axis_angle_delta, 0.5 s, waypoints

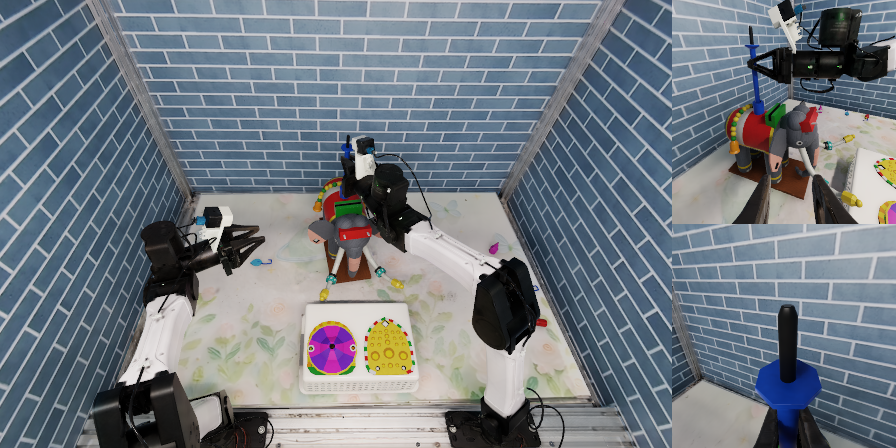R 533 23 346, 90 44 2, 44 -90 0, 12. L 326 227 304, 50 -87 -4, -87 -50 -1, 31. Camera -123 63 882, 64 -2 -77, -1 -100 1

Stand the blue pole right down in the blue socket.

right position: 0.2 0.6 -0.2; rotation: -0.14 0.87 -0.47 2.3; gripper: 0.0
left position: 0.0 0.0 0.0; gripper: 3.0
